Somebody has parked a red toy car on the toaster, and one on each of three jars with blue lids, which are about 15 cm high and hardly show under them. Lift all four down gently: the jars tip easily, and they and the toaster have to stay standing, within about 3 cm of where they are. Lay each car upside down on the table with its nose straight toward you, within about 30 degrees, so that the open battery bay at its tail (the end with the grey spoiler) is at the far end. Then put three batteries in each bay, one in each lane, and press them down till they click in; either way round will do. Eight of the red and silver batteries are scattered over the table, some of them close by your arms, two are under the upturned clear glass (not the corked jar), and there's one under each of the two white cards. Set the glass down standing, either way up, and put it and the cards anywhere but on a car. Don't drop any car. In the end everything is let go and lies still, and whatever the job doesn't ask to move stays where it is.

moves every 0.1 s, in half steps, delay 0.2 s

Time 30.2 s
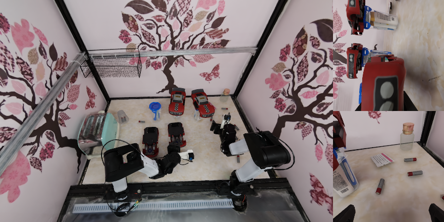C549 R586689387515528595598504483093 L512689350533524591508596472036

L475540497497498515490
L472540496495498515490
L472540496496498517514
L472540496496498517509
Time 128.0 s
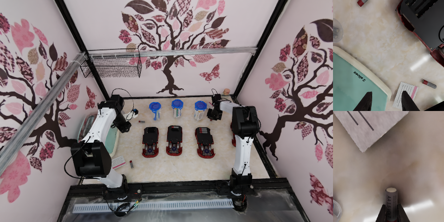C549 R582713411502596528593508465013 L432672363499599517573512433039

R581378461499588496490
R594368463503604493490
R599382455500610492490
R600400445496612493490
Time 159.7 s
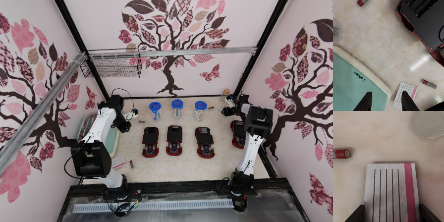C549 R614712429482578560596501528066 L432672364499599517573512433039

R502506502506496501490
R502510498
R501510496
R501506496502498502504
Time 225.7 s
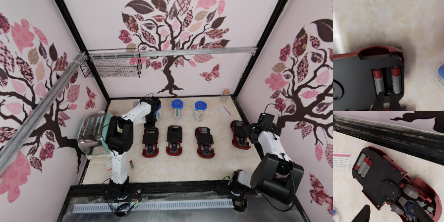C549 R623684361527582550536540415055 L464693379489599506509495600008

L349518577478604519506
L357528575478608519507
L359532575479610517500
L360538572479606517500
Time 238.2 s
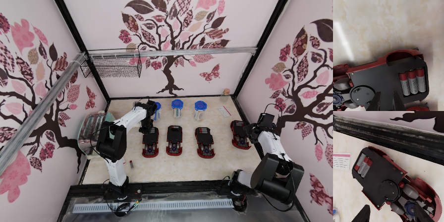C549 R623684361527582550536540415055 L460691365490599505526498597020

L434528388501598504509
L439542395503594503508
L449550399505592503500
L459556419505578503500
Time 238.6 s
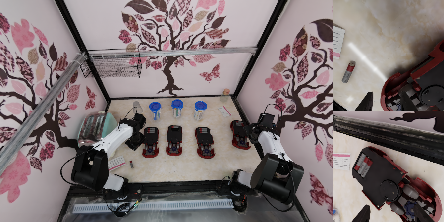C549 R623684361527582550536540415055 L447693342491599507565500576037

L468554438505566503500
L481548469507546503500
L487546489506532501500
L494544508508520500500
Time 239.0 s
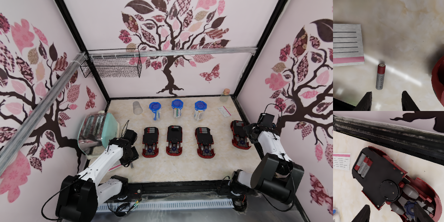C549 R623684361527582550536540415055 L440702325494599510587500550040

L495544515508512498500
L497540515506506499500
L496538511502504500500
L498524511
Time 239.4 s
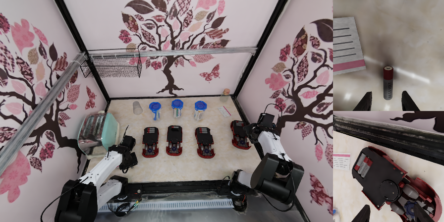C549 R623684361527582550536540415055 L439710322495599511591501541040

L499512513
L499504515
L498502511
L498502509
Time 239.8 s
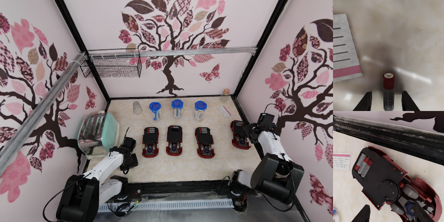C549 R623684361527582550536540415055 L439713323495599511592501540040

L497502507
L497502505
L499502504
hold
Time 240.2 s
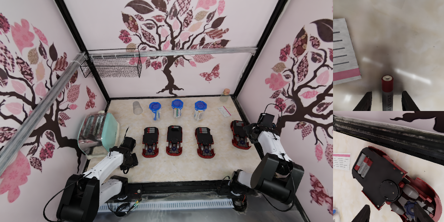C549 R623684361527582550536540415055 L439713323495599512592500540040

hold
hold
hold
L500500498500500500460
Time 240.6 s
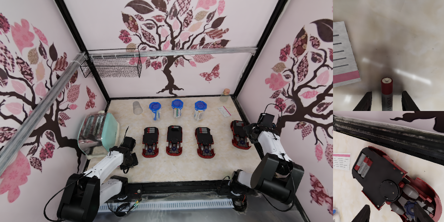C549 R623684361527582550536540415055 L439713324495599512592500539040

L500500498500500500460
L500500498500500500482
L500500498500500500488
L500500498500498500488
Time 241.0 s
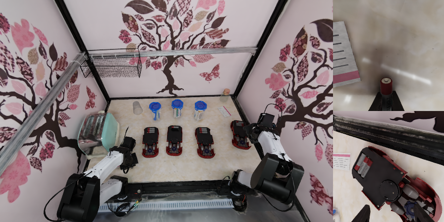C549 R623684361527582550536540415055 L439713324495599512592500539013

L500500498500500500488
L500474490496502501490
L500448480490504502490
L518416508492524502490
L536398543496546501490
L557392571498568500490
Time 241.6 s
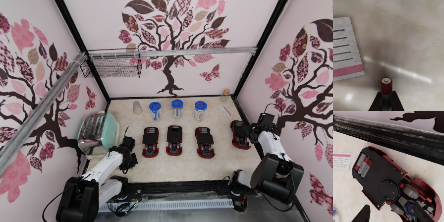C549 R623684361527582550536540415055 L438710323495599511592501539013

L567394581496582501490
L579400589494592501490
L588404593496598501490
L601420594497606503490
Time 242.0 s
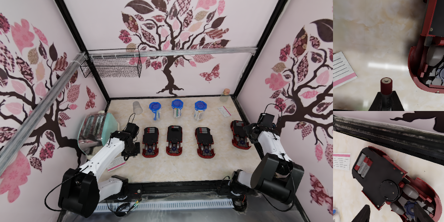C549 R623684361527582550536540415055 L447693336498599513600500509013

L611434592496610501490
L621452590496614501490
L624466587496614501490
L629484580498616500490
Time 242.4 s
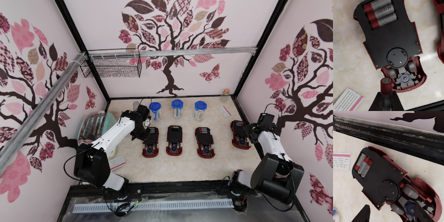C549 R623684361527582550536540415055 L462680354504599513592501460013

L632496575498616500490
L633518564498616500490
L636536558498614500490
L626552541498604500490
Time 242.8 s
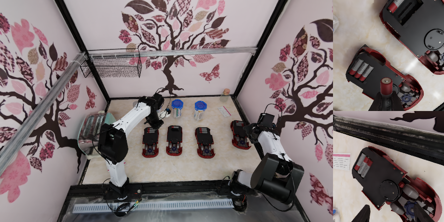C549 R623684361527582550536540415055 L482678370509599509557502418013

L616560533498594498490
L588556519498572498490
L569548513499552496490
L546542504497534497490
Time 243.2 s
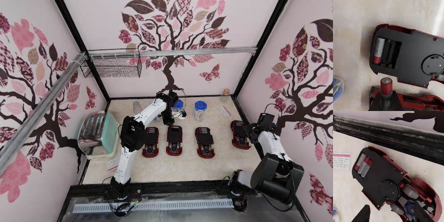C549 R623684361527582550536540415055 L501686380512599504512503401013

L538538504499522496490
L529538500499514496490
L524538497497510497490
L521532493497506497490
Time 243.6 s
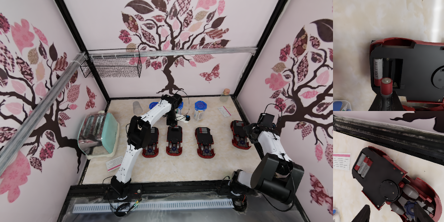C549 R623684361527582550536540415055 L506693382512599502495502400013

L521524493497506497490
L521518493497504497490
L521514493497504497490
L519514492495504497490
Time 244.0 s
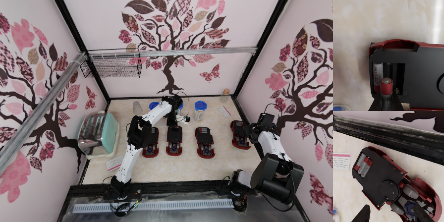C549 R623684361527582550536540415055 L506696382512599502494503400013

L518514490495504497490
L517514492
L511508495
L506502499
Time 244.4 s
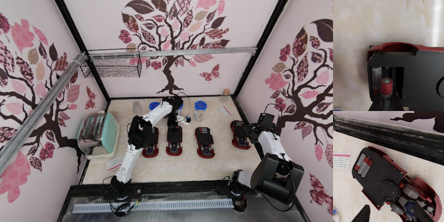C549 R623684361527582550536540415055 L508697382512599501493502400013

L502496502
L501496504
L499496504
L499496504
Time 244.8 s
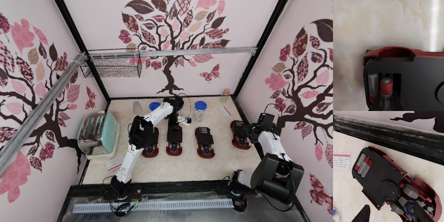C549 R623684361527582550536540415055 L509698381513599500492501400013

L498496502
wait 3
L498498502
L499498504
L497502505
L497506503
L496510499
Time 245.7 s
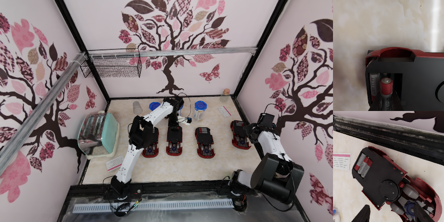C549 R623684361527582550536540415055 L509697381514599501492502400013

L496510499
L496510499
L496510499
L498510498
L498508498
L496506499
L496504499
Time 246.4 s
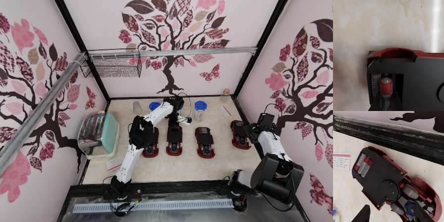C549 R623684361527582550536540415055 L509697382514599501491502400013

L498502498
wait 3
L496500501
L497498503500498500490
L495498503
L494500501
L496500501
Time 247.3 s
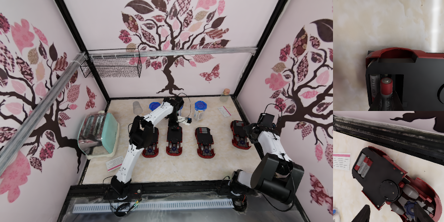C549 R623684361527582550536540415055 L509698382514599500491501400013

hold
L501494504
L501494504
L501494504
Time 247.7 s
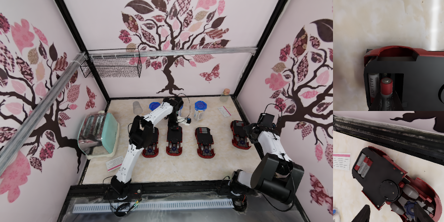C549 R623684361527582550536540415055 L508699382513599500492501400013

L500494502
L500494502
L500494502
L500494502
L500494500
L500494500
L500494500
L502494500
L500496500
L500494500
L500496500
L500496500
L500496500
L502496500
L500494500
L500494500
L502494500
L502494502
L500494502
L500494502
L502494502502498500514
L500496502502498500510
L500498500502498500508
hold
L500504498
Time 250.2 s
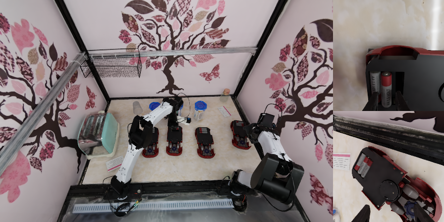C549 R623684361527582550536540415055 L508698382514599500492502400023

L500506500
L497498497497500503500
L494490493495500505500
L501484494
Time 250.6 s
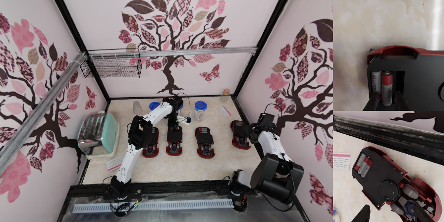C549 R623684361527582550536540415055 L508697382514599501492502400023

L508484498497500503500
L505498497
L501516494493500506500
L498528492493500506477
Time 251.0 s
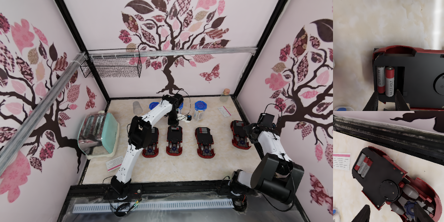C549 R623684361527582550536540415055 L509692383516599503493504400023

L499530496493500506477
L502538498495500505492
L502548500495500503500
L502560500
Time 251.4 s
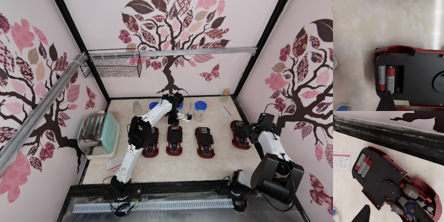C549 R623684361527582550536540415055 L509691383516599503493504400000

L502564500
L502566500
L500570498
L496566493
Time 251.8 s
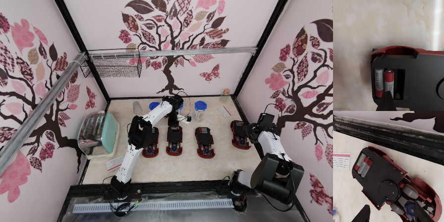C549 R623684361527582550536540415055 L509696383515599502493503400000

L495560489497502503500
L495554489495502505500
L495554489491502506500
L495554489490502508500
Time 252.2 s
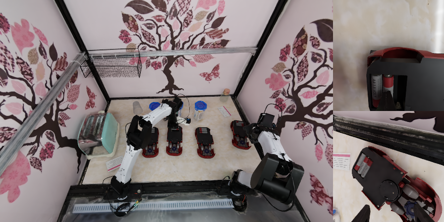C549 R623684361527582550536540415055 L508700382516599504493505400000

L493554489490502508500
L495552489490502508500
L493552489490500508500
L495552489490502508500
L493552489490502508500
L496504493495500505500
L497456497500498500500
L489448488502494498514
L482444482505490495508
L449454446505482493517
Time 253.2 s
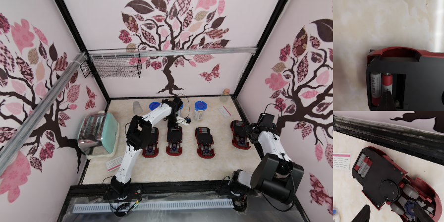C549 R623684361527582550536540415055 L508698382516599504494505400001

L423470421502476491510
L401482407502472491520
L401482414504470489514
L400488420504472489518
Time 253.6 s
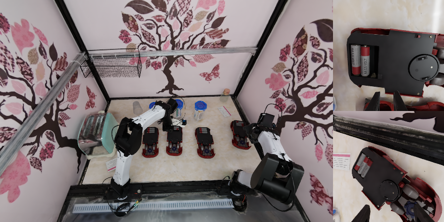C549 R623684361527582550536540415055 L498692370517598505502505400022

L396496419502472489511
L390502420500474490515
L387506419500476490510
L386508421500478490513
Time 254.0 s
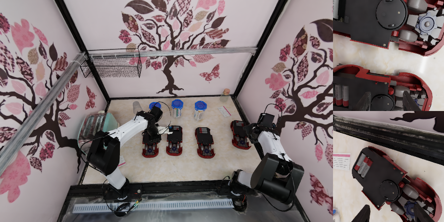C549 R623684361527582550536540415055 L478689354519598509518506402044

L385512417498482492508
L385514417496486493512
L384516413494490493508
L386516413494494493511
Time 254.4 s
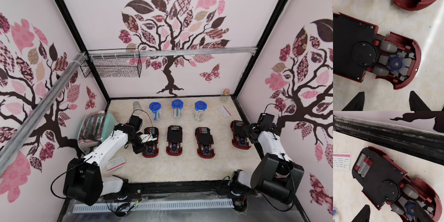C549 R623684361527582550536540415055 L457689341521596516536507407060

L390516412494498491507
L398518418494500491510
L406520427496500491507
L404524437498498490510
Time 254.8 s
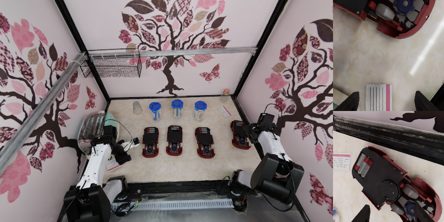C549 R623684361527582550536540415055 L434691330519596521552508415074

L398526449499494488507
L410534473499492486507
L422536499501492487500
L448526524505498493500
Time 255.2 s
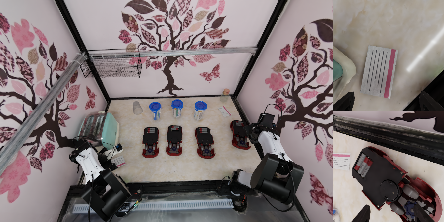C549 R623684361527582550536540415055 L415694319518596522566505425086

L466514532507500496500
L483504526505502497500
L494502518505502495500
L499498513503500493500
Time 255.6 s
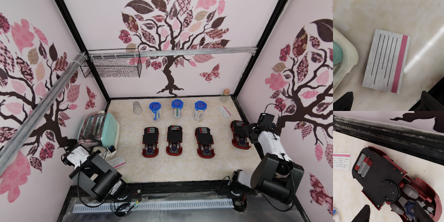C549 R623684361527582550536540415055 L407699320521595521569501428088

L502498510503500493500
L504498509502502491500
L504498509502502491500
L504498507501502494500
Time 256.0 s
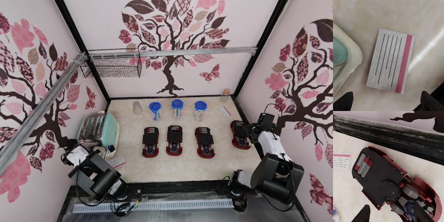C549 R623684361527582550536540415055 L406700321520595522569502428088

L505498503
L506498499
L506500499
L505500497
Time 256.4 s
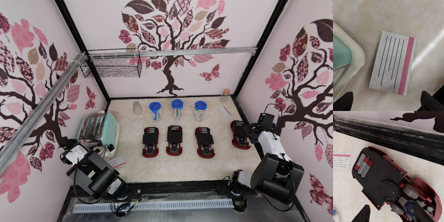C549 R623684361527582550536540415055 L406699322522595524569502428088

L503500497
hold
hold
hold
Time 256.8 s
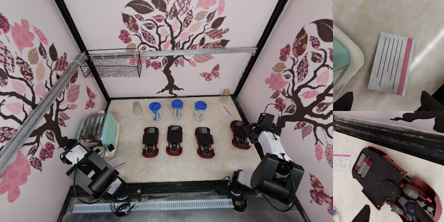C549 R623684361527582550536540415055 L406699322523594523569501428088

hold
L499520506501500504500
L499538513503500505500
L498558511
L497570507
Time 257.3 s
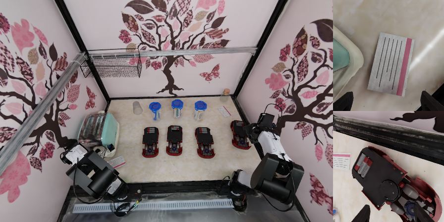C549 R623684361527582550536540415055 L406700322523594523568501427088

L497562503500496502500
L498550502500496502500
L497530503
L497518503
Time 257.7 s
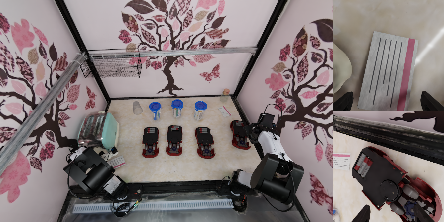C549 R623684361527582550536540415055 L408709322525594522567499426088

L496512501
L498510500
L502510498
L503510497
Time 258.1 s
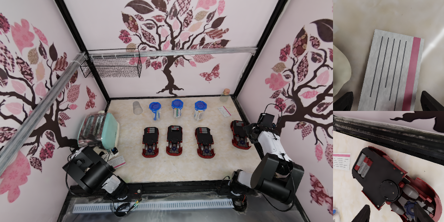C549 R623684361527582550536540415055 L407711322524594522567501426088

L503508497
L500504500
hold
hold
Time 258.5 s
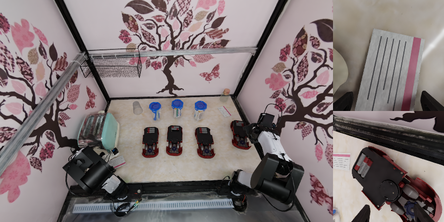C549 R623684361527582550536540415055 L408712322524594522568500427088

hold
hold
hold
L502500498500502498471
L502500498500502500471
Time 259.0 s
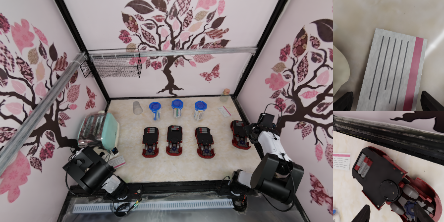C549 R623684361527582550536540415055 L407712322523595523569501427088

L502500498500502500484
L500500498500500500487
L500500498500500500487
L500500498500500500487
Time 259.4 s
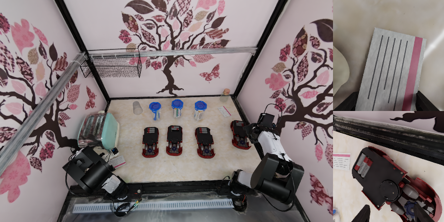C549 R623684361527582550536540415055 L408712322523595523569501427073

L507474494497500497490
L512450491497500495490
L515436503503498495490
L512434516510496498490
L550464532518496488490
L584490547524496478490
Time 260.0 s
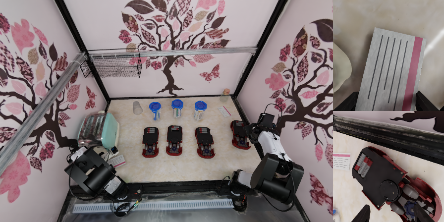C549 R623684361527582550536540415055 L409707322524594523569500427073

L598510546523496476490
L588518544524494478490
L550522540520494487490
L526528533517494494490
